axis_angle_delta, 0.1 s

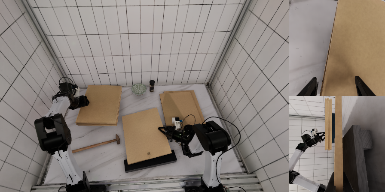R 334 -89 77, 45 88 -14, 0 -16 -99, 11. L 492 418 122, 54 -9 -84, 18 -96 21, 60. Camera -113 1 919, 65 1 -76, 2 -100 0

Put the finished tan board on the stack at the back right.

right position: 0.2 0.0 0.8; rotation: 0.45 -0.83 0.32 1.2; gripper: 0.0
left gripper: 6.0
